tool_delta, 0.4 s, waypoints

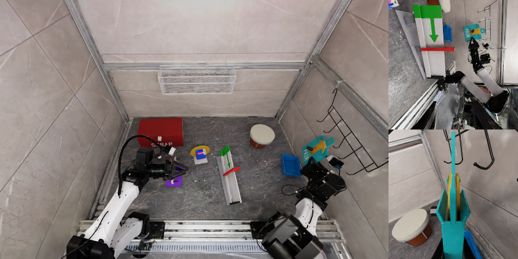R 562 678 370, 39 12 91, 87 26 -41, 17. L -48 661 312, 96 26 12, 27 -95 -16, 45. Camera 901, 0 77 64, 100 0 0

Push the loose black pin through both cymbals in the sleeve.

R494502500499498501483 L500500500500500500501
